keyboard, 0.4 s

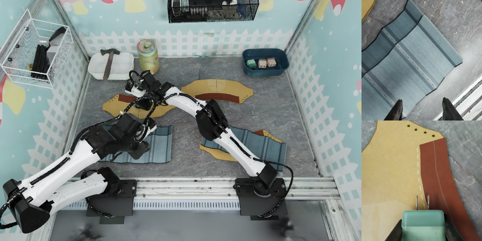R -230 875 582, -66 73 20, 30 1 95, 40. L -164 769 310, 29 91 30, 72 0 -70, 42. Camera 902, -2 88 48, 100 2 0

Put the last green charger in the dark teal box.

R> d39 r66 w36 i3 e4 j3 x26 L> x1
